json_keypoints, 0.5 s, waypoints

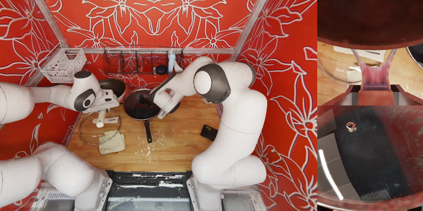R 470 -72 70, 13 39 -91, 93 -36 -2, 78. L 341 279 233, 2 0 -100, 29 -96 0, 29. Camera -121 -51 876, 62 0 -78, 1 -100 0
{"right": {"points": [454.2, -118.8, 179.7, 424.1, -54.6, 71.2, 515.5, -90.0, 69.2]}, "left": {"points": [338.3, 278.9, 352.5, 348.3, 255.6, 232.7, 333.8, 302.8, 232.5]}}

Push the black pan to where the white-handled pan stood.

{"right": {"points": [457.4, -117.0, 182.9, 429.6, -54.0, 73.1, 520.6, -90.2, 72.9]}, "left": {"points": [340.4, 278.8, 350.6, 346.2, 270.4, 230.6, 340.3, 289.6, 230.7]}}
